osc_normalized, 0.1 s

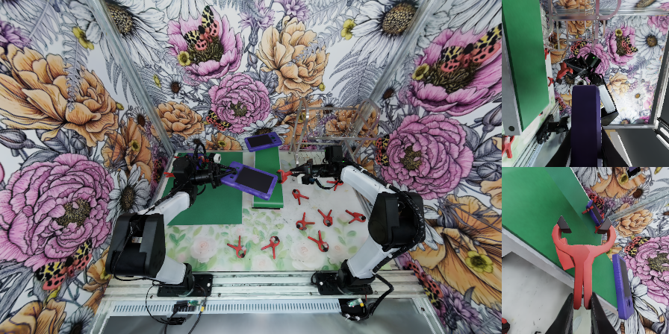R 408 -144 199, 26 88 -41, 57 20 80, 18. L 348 125 278, 19 -98 0, -1 0 100, 22. Camera -65 58 796, 65 -1 -76, -1 -100 0

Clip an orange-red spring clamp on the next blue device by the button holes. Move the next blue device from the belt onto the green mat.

[0.049, 0.067, 0.029, 0.032, -0.057, 0.033, 0.99, -0.001, 0.000, 0.003, 0.000, 0.000, 0.000, 1.00]
